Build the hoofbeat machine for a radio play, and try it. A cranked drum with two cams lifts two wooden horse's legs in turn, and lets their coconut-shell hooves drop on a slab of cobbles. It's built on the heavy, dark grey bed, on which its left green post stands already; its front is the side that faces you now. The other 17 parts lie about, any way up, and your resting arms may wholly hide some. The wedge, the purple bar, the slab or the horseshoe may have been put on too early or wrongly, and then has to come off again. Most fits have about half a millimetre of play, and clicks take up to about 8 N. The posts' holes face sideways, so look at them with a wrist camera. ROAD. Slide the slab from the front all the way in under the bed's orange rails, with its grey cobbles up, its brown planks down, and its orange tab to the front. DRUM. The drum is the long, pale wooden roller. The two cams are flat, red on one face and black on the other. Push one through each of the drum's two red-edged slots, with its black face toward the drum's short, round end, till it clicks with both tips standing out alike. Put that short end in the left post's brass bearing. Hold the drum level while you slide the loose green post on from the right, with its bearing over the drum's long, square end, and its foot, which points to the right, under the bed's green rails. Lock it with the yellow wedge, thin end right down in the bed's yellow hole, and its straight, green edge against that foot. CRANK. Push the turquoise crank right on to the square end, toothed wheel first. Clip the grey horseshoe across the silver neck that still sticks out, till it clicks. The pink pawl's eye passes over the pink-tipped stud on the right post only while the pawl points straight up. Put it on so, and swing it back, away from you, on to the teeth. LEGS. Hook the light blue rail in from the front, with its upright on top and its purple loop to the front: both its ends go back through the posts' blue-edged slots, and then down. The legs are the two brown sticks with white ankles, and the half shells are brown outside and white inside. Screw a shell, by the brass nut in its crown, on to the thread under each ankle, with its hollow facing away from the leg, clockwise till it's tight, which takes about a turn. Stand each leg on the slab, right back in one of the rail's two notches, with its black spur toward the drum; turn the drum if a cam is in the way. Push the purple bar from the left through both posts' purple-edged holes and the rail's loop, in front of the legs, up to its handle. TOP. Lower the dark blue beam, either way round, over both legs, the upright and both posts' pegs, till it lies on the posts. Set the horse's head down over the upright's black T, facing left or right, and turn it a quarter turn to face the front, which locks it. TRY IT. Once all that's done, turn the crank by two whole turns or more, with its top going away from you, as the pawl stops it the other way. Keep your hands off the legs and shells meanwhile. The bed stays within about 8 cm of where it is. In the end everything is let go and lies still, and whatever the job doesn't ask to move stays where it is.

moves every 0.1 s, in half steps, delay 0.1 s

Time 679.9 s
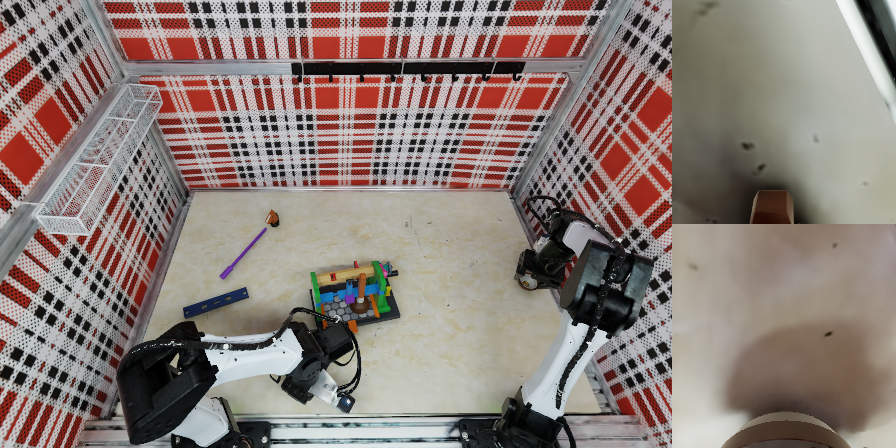C550 R633720374496600505588506454055 L482720308498600502447501415013

R500500500500500500460 L498500499499500502487
R500500500500500500460 L498500499499500502487
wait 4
R498478499 L495474497499498502490
R496456495497500501490 L490450494498496503490
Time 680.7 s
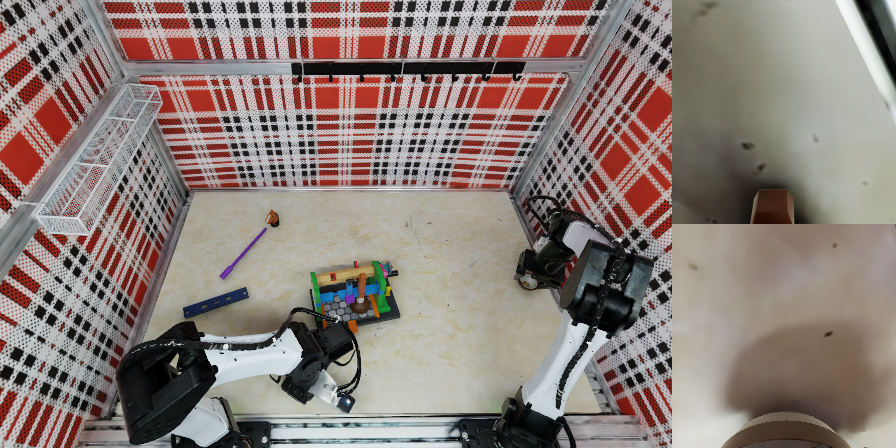C550 R633720374496600505588506454055 L482720307498600502447500415013

R489446496502494501490 L486438496494480503490
R482438499505490499490 L486434504494462499490
R456438495515476497490 L473442507487432499490
R433432491524462495490 L460446505480410498490
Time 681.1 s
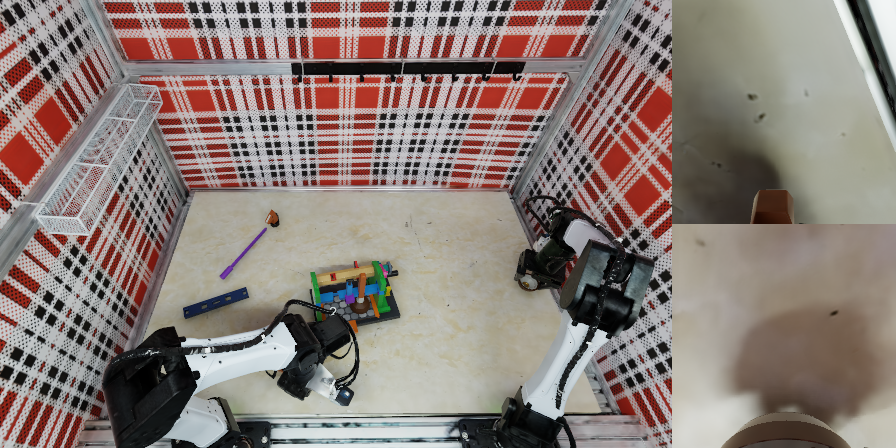C550 R631718372494600503589507456055 L480713308498600499456498410013

R396428476531444495490 L457444507478394499490
R372426474538432494490 L459442506475386499490
R359428468542426495490 L465442508474384501490
R354428468543424497490 L468446507471384502490
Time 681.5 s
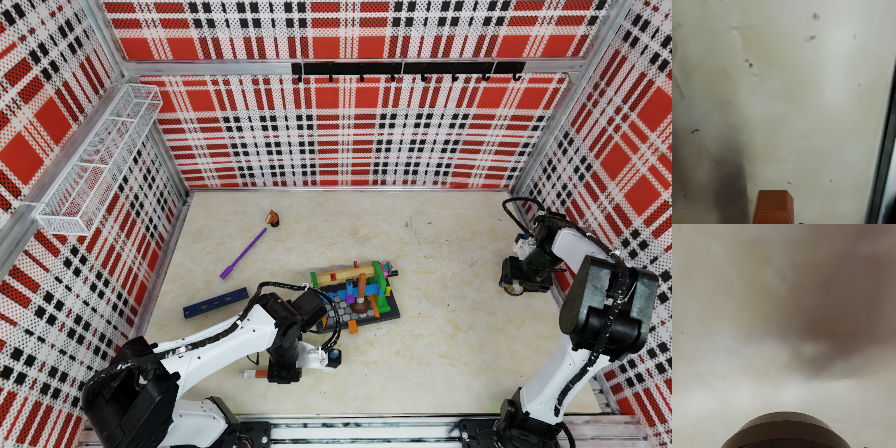C550 R614712365492599510598510482055 L472706312502599488507488401013

R354432468544424500490 L473450507471384502490
R353436465541424501490 L474452508470384503490
R351440462540426503490 L481456509468386502490
R350440459539426504490 L486460513466386503490
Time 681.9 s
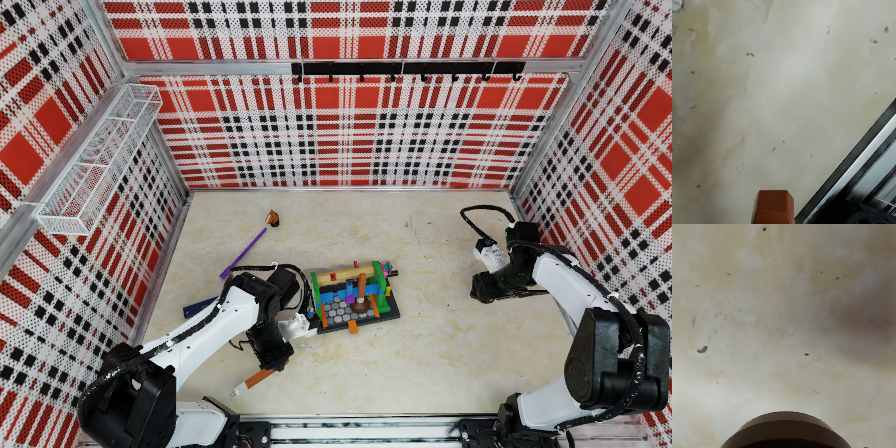C550 R586703357484596523595509530055 L466699317513597478566475429013

R350438459540428507490 L492470514463386504490
R350438459541430510490 L496474514460386505490
R349438458540430514490 L503480515458384505490
R349438458540430514490 L506482517456384504490
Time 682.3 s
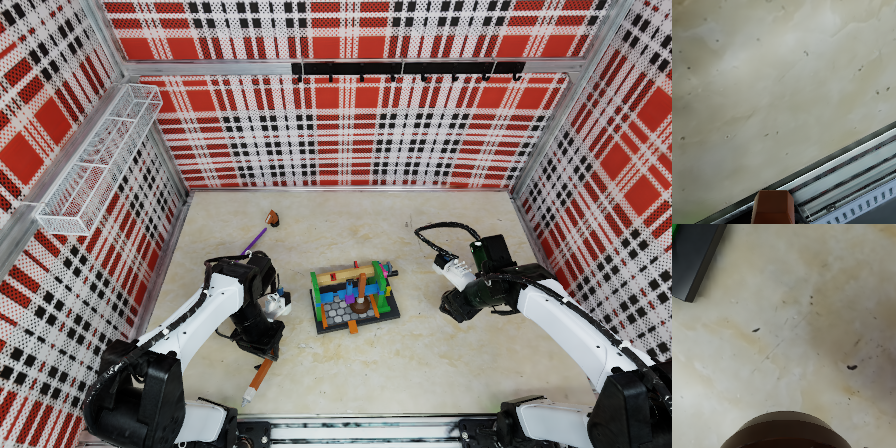C550 R561696348470591529574504567055 L462697321526593473593469482013

R346436458541430517490 L511488520453384505490
R343434459542430520490 L515492522451386504490
R343432459541432524490 L523496525450386503490
R340426460542432527490 L526500531450386503490
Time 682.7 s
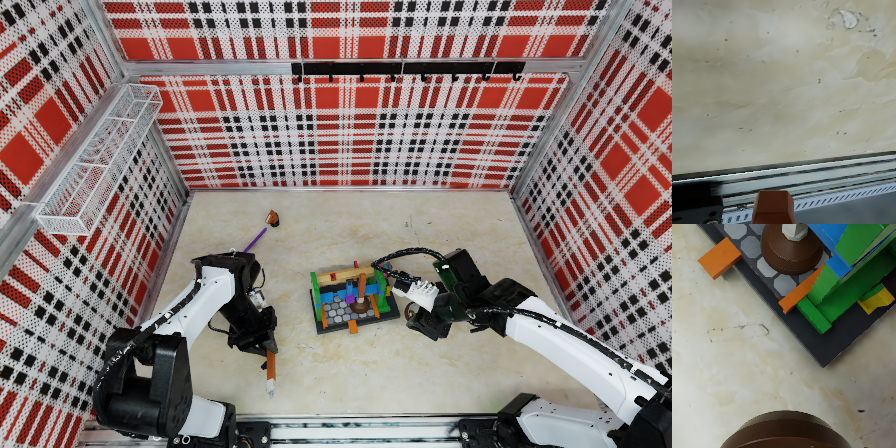C550 R536690339453585525541496591055 L461698324540587471587474541013

R338420461543430530490 L529506533447386499490
R332416462544430532490 L531512530443386499490
R343410471540438535490 L530516524442396496490
R356408476536444537490 L530518520445404495490
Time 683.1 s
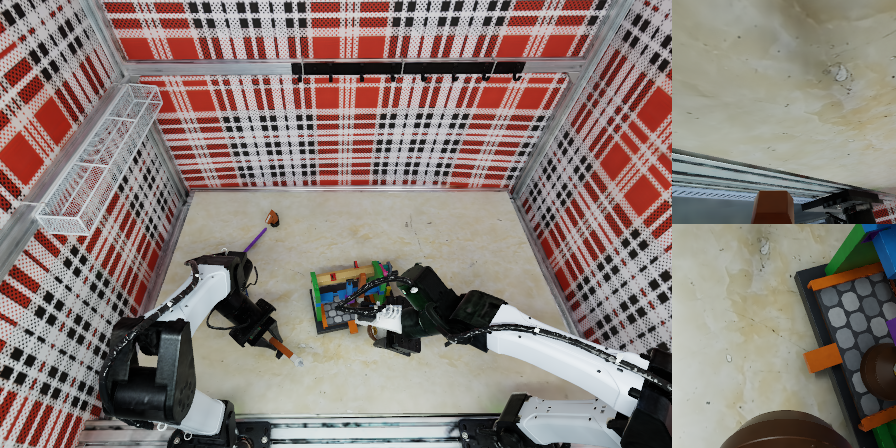C550 R515687330441579516510487599055 L463700328552582475558487580013

R384418488529460533490 L522514513456428495490
R406430494524470530490 L518512506465448496490
R425450502518482524490 L512506503477468496490
R435466508511490520490 L509502501484480495490
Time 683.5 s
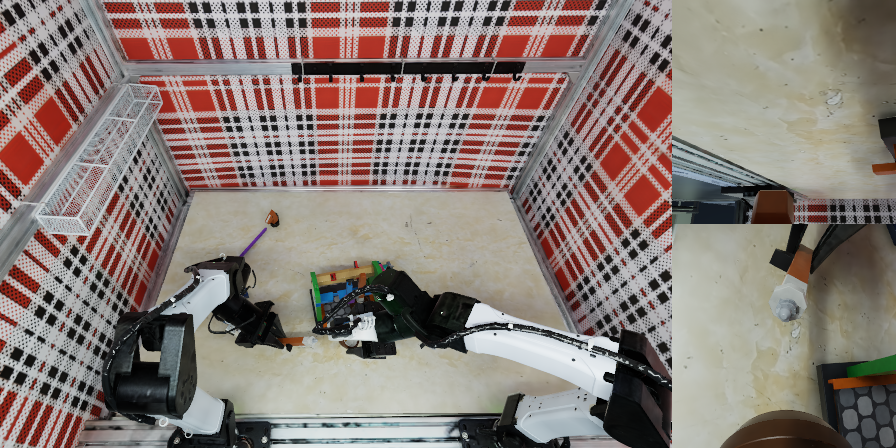C550 R499684326433573508488478597055 L465703330561577480527504596013

R449464512509496519490 L506500497489488496490
R461454512509498519490 L505498496490492497490
R468444511511500520490 L506500494492494498490
R470442512511500520490 L505500491492494498490
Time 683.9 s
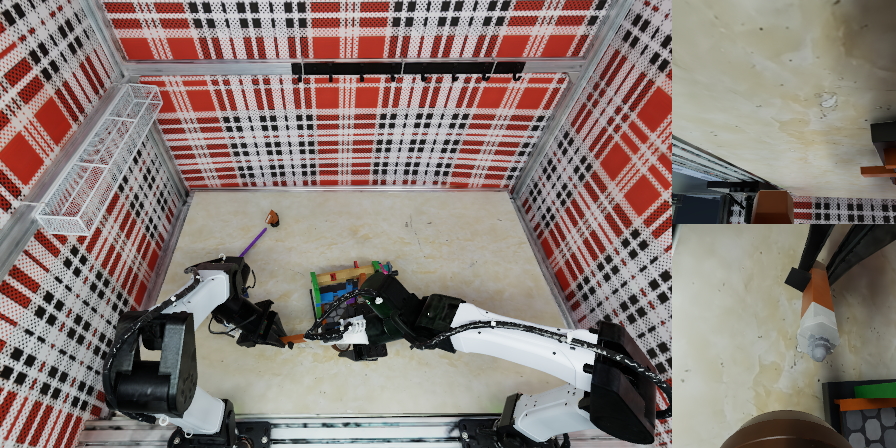C550 R496686325433574507487479597055 L465703330562576481524505597013

R472444512509500519490 L504500493492496498490
R474444513509500519490 L503498495494498499490
R478450510509500517490 L502498497
R484464507506500513490
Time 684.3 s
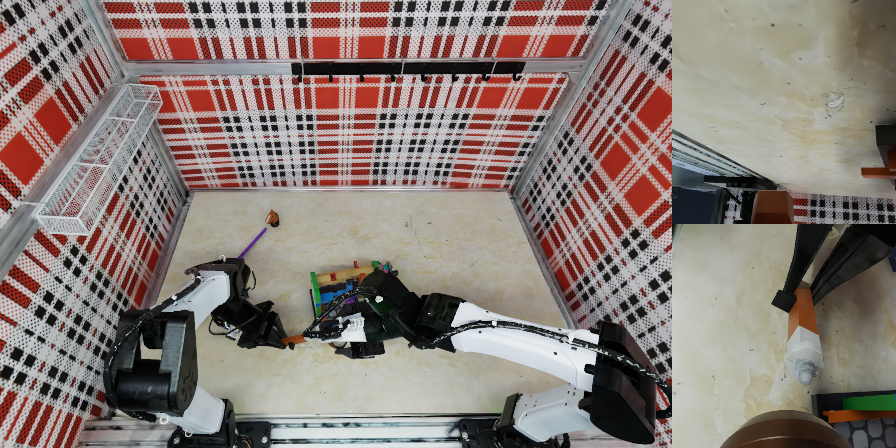C550 R494682327429570509488475596055 L465704330563575480522508597013

R493478500502500508490
R498486499
R501490498
R501494498
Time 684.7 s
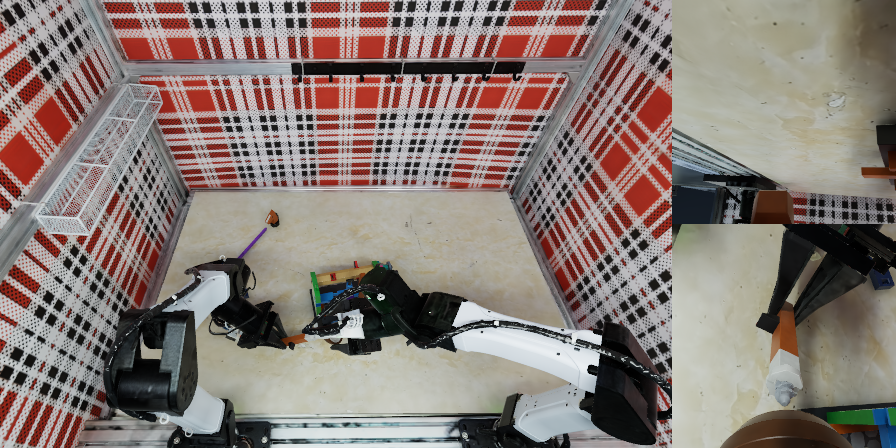C550 R492680327427568510489473596055 L466704329563575479522509597013

hold
hold
hold
hold
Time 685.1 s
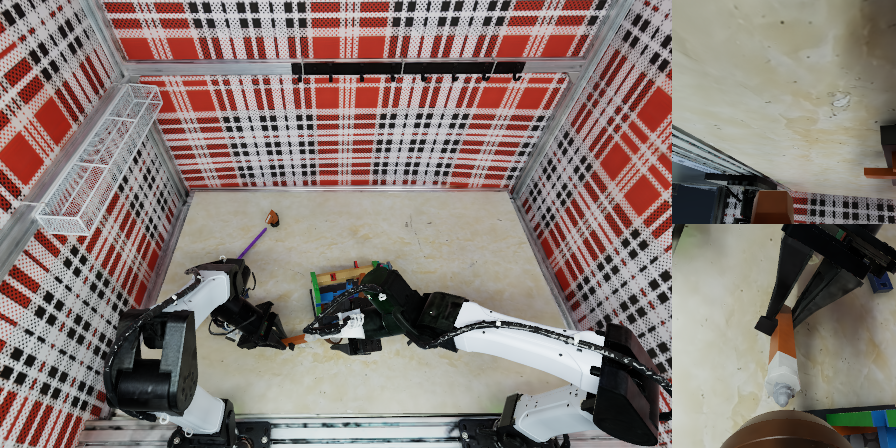C550 R492679327426567510488473596055 L465703329563574479522509597013

L500498504
L500498504
hold
L500498504
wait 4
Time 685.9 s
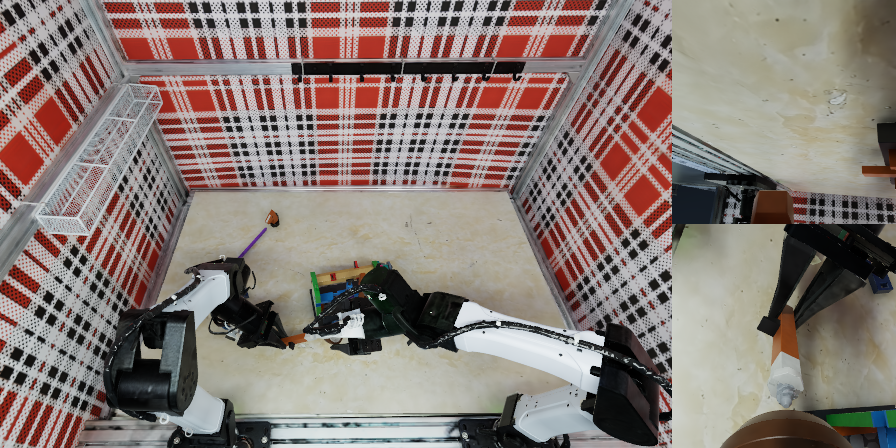C550 R492679327426567510488473596055 L466703329563575479522509597013

hold
R500502500514488496490
R500502500528476496490
R499504502546462492490
R499506502559452490490
R497506501566444490490
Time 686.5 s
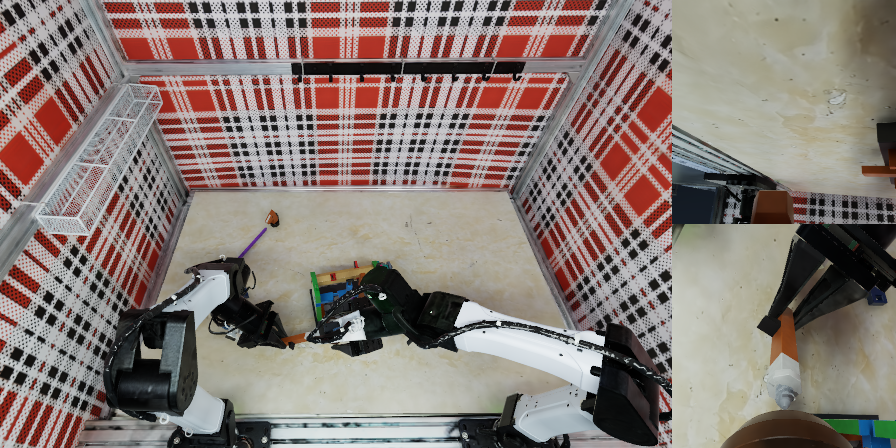C550 R492678327426567510475459588055 L466703329563575479522509597013

R497508501569442489490
R496508502571440490490
R496510502572440489490
R495510501572438489490
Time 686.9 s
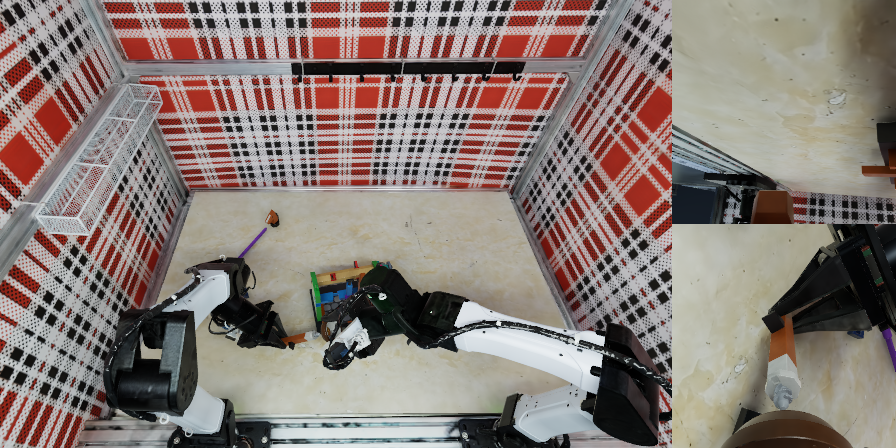C550 R491678327426567511454439565055 L466703329563575479522509597013

R495512501572438489490
R494512503569440489490
R494514503566444490490
R494516503553454492490
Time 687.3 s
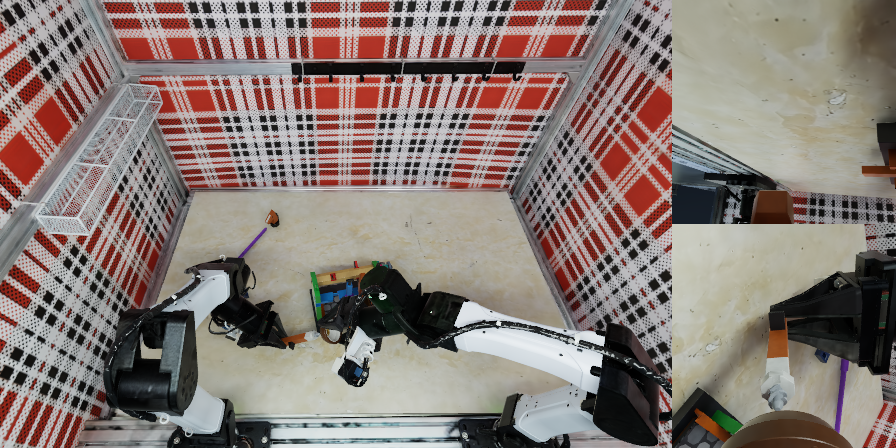C550 R490676327426566511438426526055 L466703329563575479522509597013

R492518502542464492490
R491524504527476493490
R488528505516486493490
R491528504509492493490
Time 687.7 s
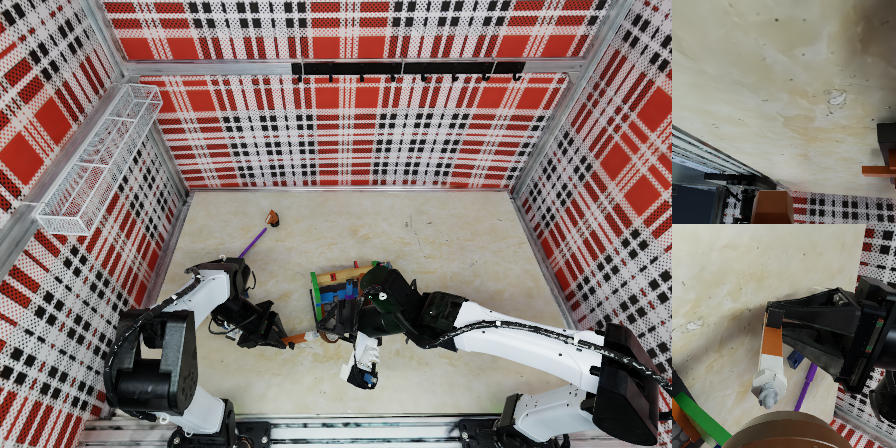C550 R489676327425565512435424501055 L466703329563575479522509597013

R494524503503494495490
R495518501502496497490
R495518501
R495518501
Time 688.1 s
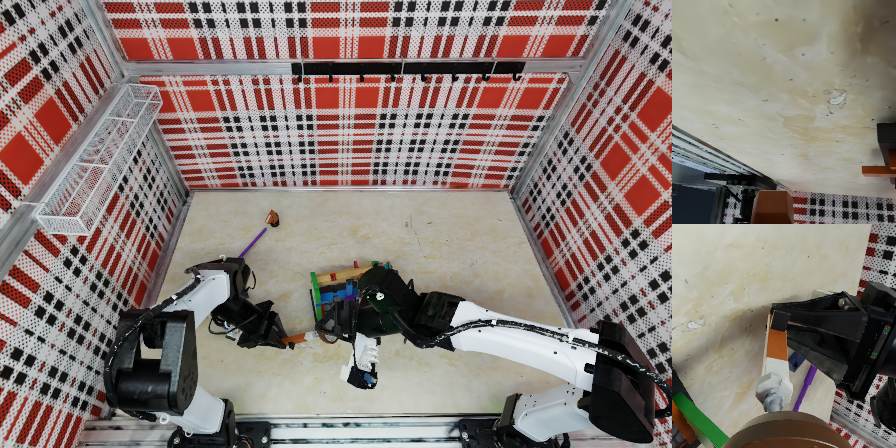C550 R489677327425565511434425499055 L466703329563575479522509597013

R495518501
R496516502
R497510501
hold
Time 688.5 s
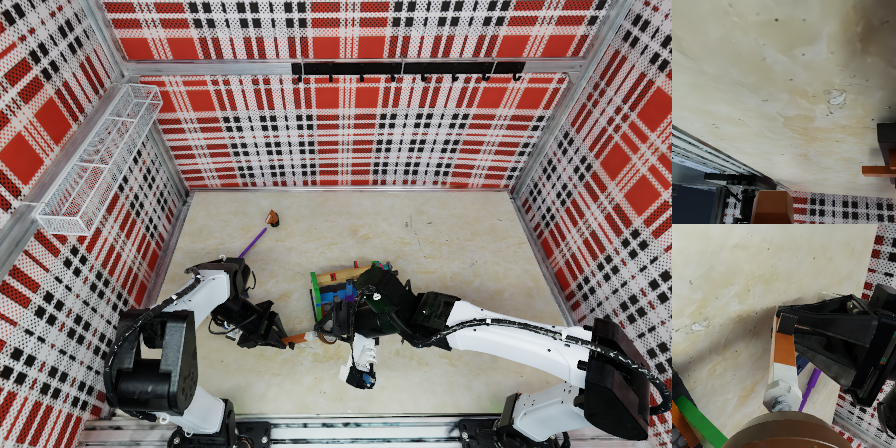C550 R488679327426566511433426498055 L466703329563575479522509597013

hold
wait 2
R498504499
R496506500
R494506499
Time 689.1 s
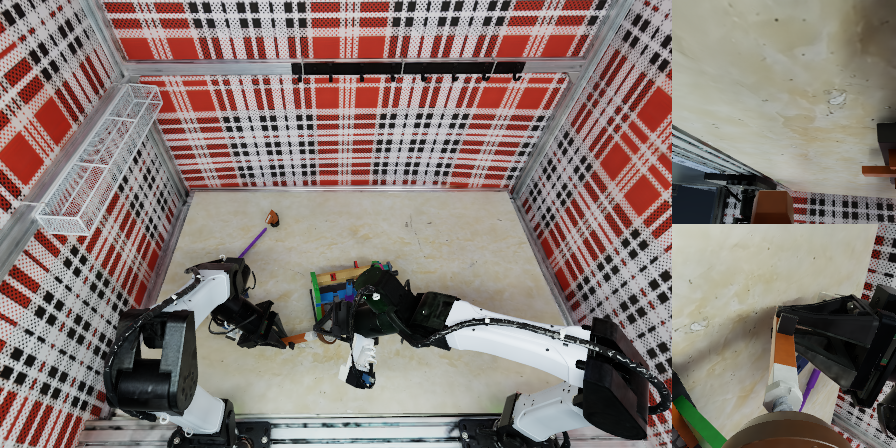C550 R488679327426566511433426497055 L466703329563575479522509597013

R494506499
R494504499
R493504500
R495504501
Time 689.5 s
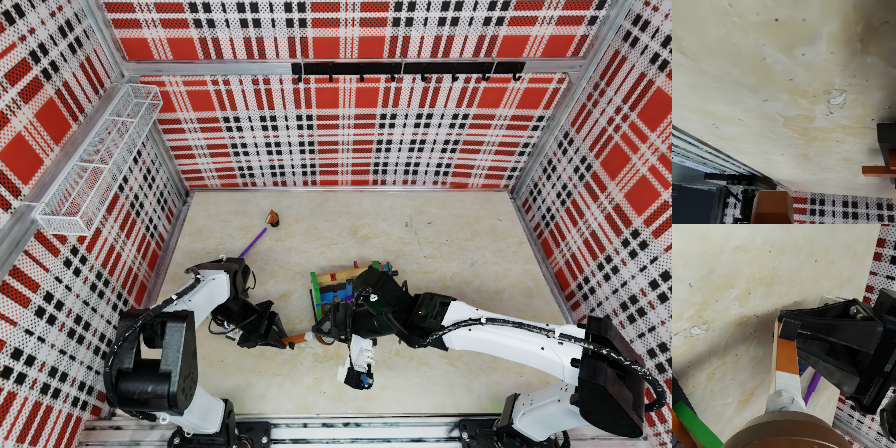C550 R487680327426566510433426497055 L466703329563575479522509597013

R497502501
hold
hold
hold
R501500503489512503505
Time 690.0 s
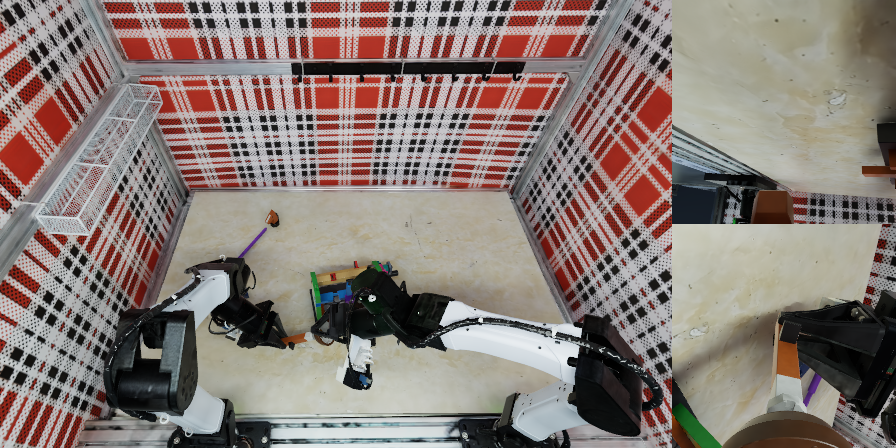C550 R486681327426567510433426497055 L465703329563575479522509597013

R501500505476522505500
R500502504448546509500
R497502501424564511500
R497502501409580514500
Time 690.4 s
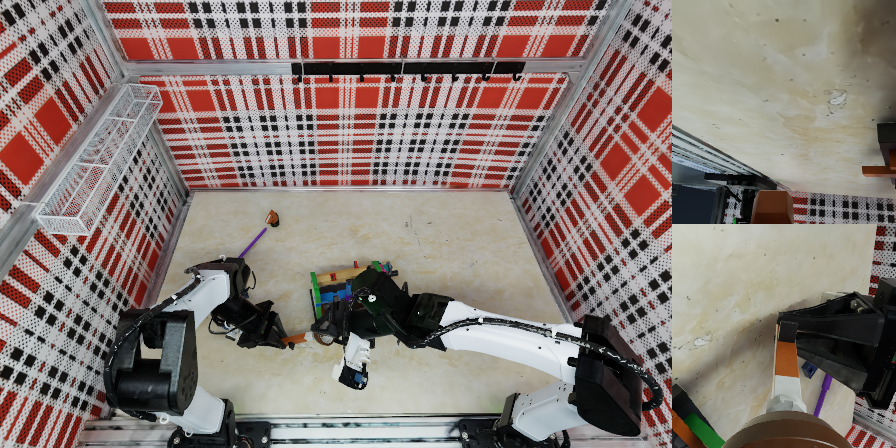C550 R487681327426567510435426515055 L465703329563575479522509597013

R496504500399588515500
R496504502395592517500
R496504502393594516500
R496504502392594518500
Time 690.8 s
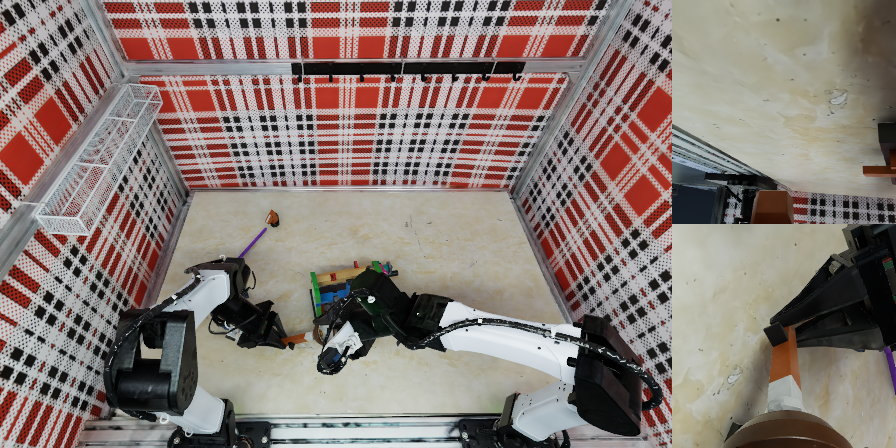C550 R487682328426567509462447576055 L465703329563575479522509597013

R496504502392594518500
R499502502390596517500
R499502502390596517500
R499502502390596517500
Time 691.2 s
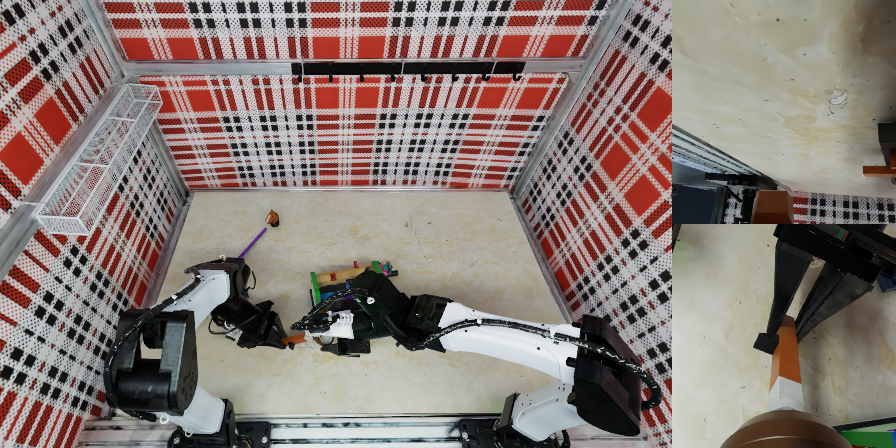C550 R488683327426566509506493600055 L465703329563575479522509597013

R499502502391596515500
R499502502391596515500
R499502502391596515500
R499500502391594515500
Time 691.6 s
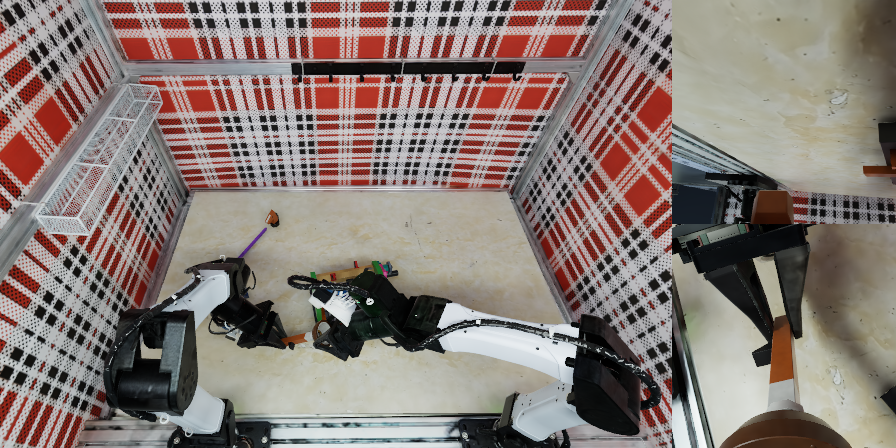C550 R488684326425566510547542578055 L465703329563575479522509597013

R499500502391594515500
R501500503391594515500
R501500503391594515500
R501500503391594515500
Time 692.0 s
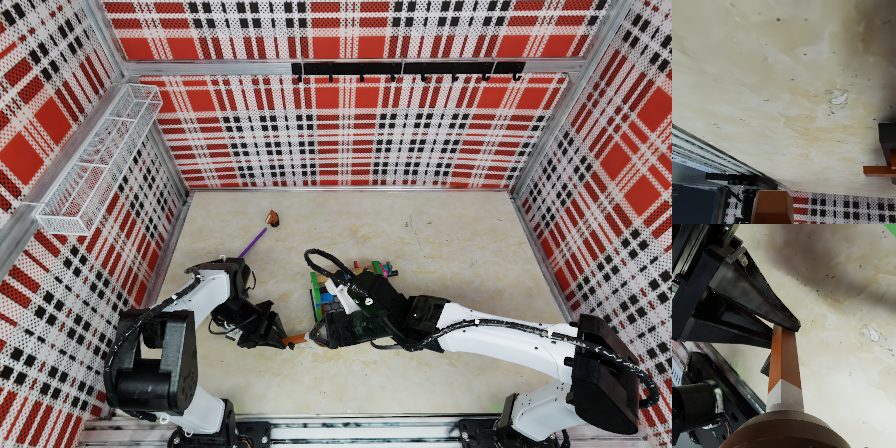C550 R488685325425565510565571528055 L465703329563575479522509597013

R501498503390594514500
R502498504390594514500
R503498506390594514500
R503498506421568512500
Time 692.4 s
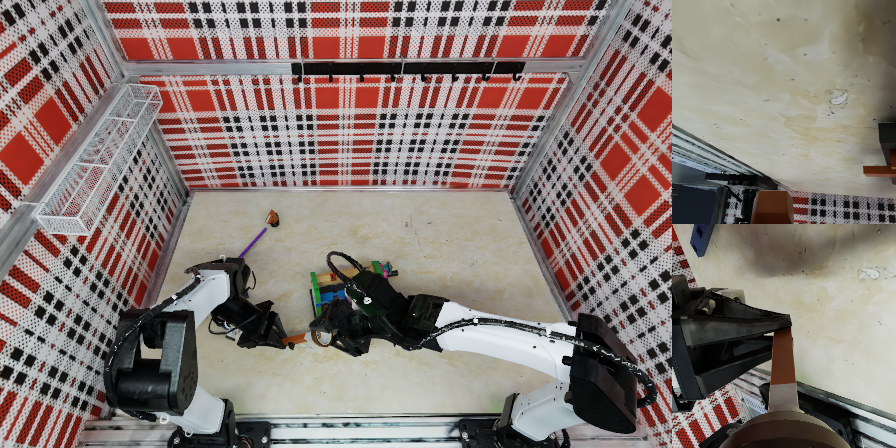C550 R487684324425565511557572460055 L465703329563575479522509597013

R503498506452544507500
R502498504475522504500
R502496504487512502500
R503496506493506500500
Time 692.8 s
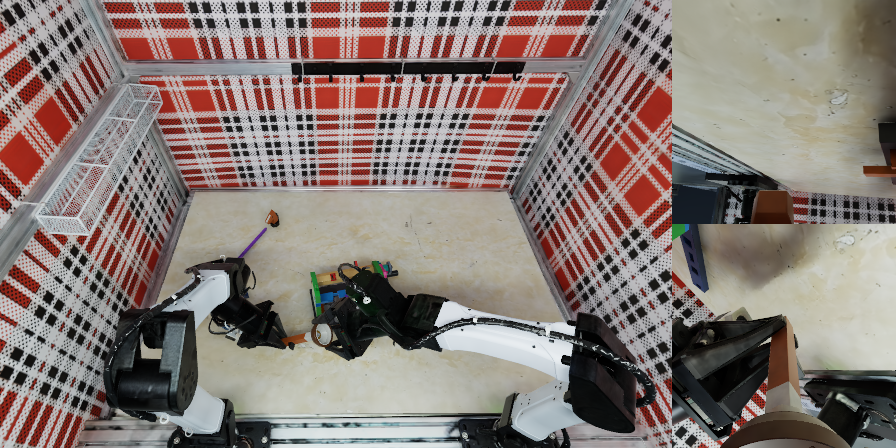C550 R486684323425566511543560432055 L465703329563575479522509597013

R503496506
R502496504
hold
hold
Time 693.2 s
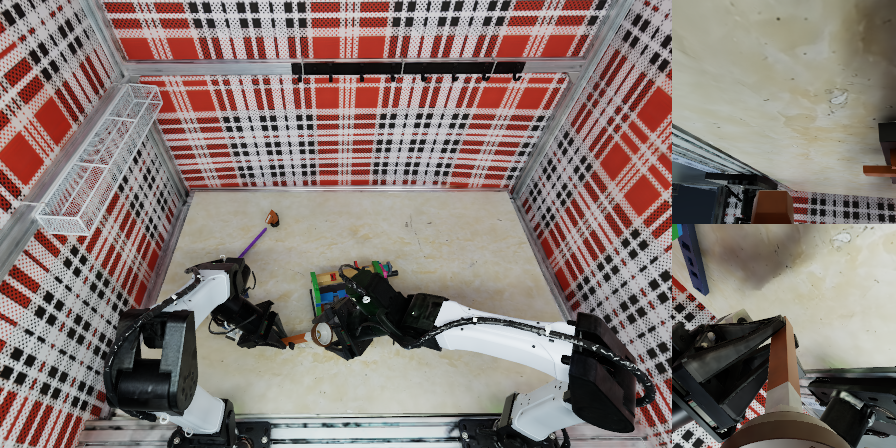C550 R486684323426566511541558430055 L466703329563574479522509597013

hold
hold
hold
hold
R500500500502500501515
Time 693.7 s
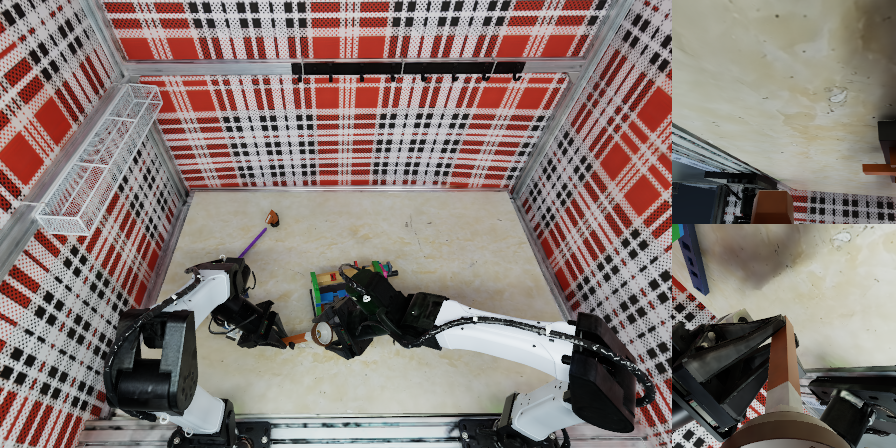C550 R486683324426566511541558430055 L466703329564574479522509597013

R500500500502500501515
R500500500502500501510
L500500496
L501498494
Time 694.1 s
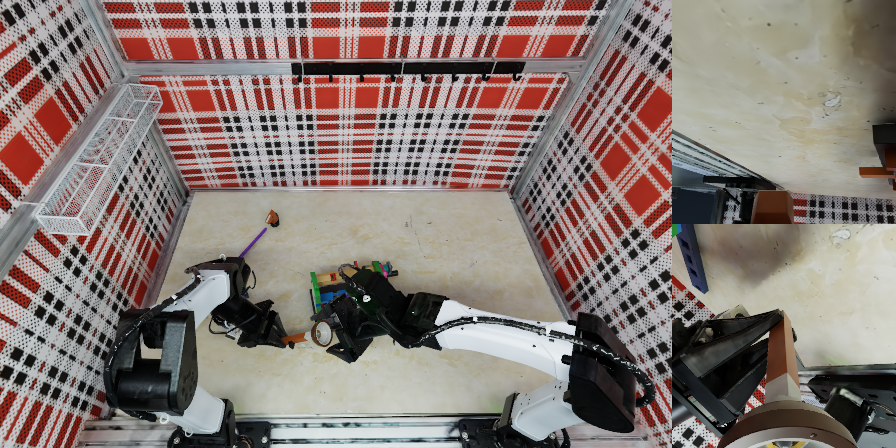C550 R486683323425566510541558430069 L465703330563575480522508597013

L501498494
R501502503537470496500 L501498494
R501504503570438492500 L501498494
R501504503598416488500 L501498494
